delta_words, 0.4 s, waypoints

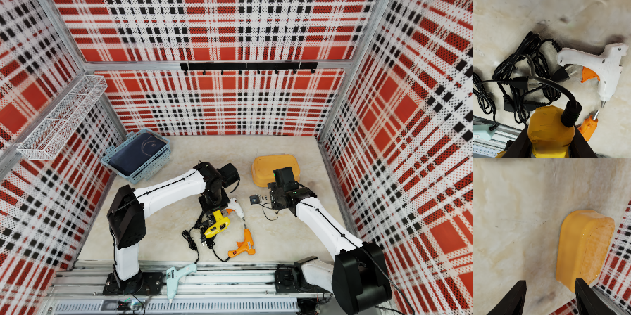R 151 753 427, -12 83 54, -16 -55 82, 50. L -86 763 361, 0 100 0, 91 0 42, 32. Camera 881, 0 77 64, 100 0 0

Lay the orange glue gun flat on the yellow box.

R left 91 down 10 near 115 tipnear 23 ccw 9 close 1 L left 87 down 2 away 6 tipaway 1 cw 30 tipright 1 close 32
